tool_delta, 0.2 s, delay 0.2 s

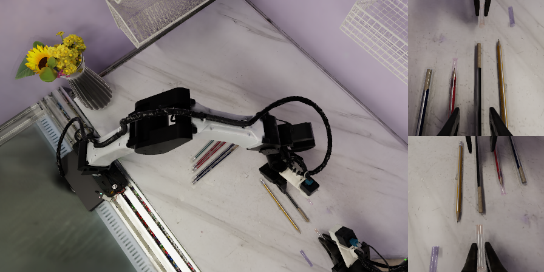R 322 745 -59, -42 70 58, 83 4 55, 10. L 236 743 83, 38 73 -57, -82 -1 -57, 30. Camera 779, 0 96 30, 100 0 0

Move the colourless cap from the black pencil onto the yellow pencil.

R498486482499500497490 L531512474499501500500
